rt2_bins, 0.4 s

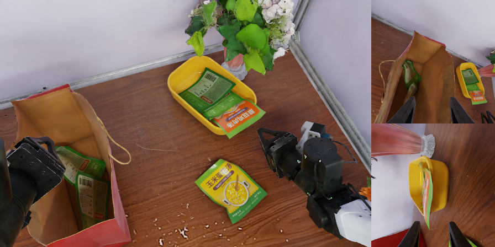R 387 -278 99, 88 14 -45, -41 -23 -88, 39. L 382 164 353, 77 -8 -63, 22 -90 38, 46. Camera 154 -3 774, 44 -14 -89, -31 -95 -1

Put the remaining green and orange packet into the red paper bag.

0 133 128 122 128 128 127 146 128 128 128 128 128 128 131
